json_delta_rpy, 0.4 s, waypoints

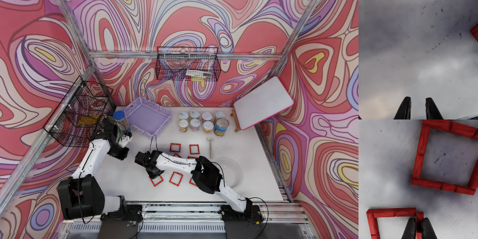R 205 138 23, 16 4 -99, 58 -81 6, 6. L 261 325 122, 15 -6 -99, -36 -93 0, 19. Camera -101 17 896, 63 0 -78, 0 -100 1

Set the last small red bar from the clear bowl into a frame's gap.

{"right": {"position": {"x": -0.3, "y": -0.3, "z": 9.8}, "rotation": {"roll": 0.0, "pitch": 0.0, "yaw": 0.1}, "grip": 0.17}, "left": {"position": {"x": -0.1, "y": -0.1, "z": 0.0}, "rotation": {"roll": 0.1, "pitch": 0.0, "yaw": 0.0}}}
